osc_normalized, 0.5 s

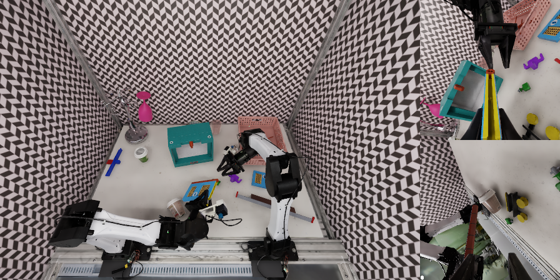R 290 -98 157, -35 80 -49, -13 -55 -82, 37. L 163 -35 201, 92 -35 -19, -36 -50 -79, 14. Camera -119 -55 878, 64 1 -77, 0 -100 -1

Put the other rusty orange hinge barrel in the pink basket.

[-0.089, 0.098, 0.018, 0.014, 0.180, -0.049, 0.26, 0.003, 0.004, -0.011, 0.011, -0.003, -0.002, 1.00]
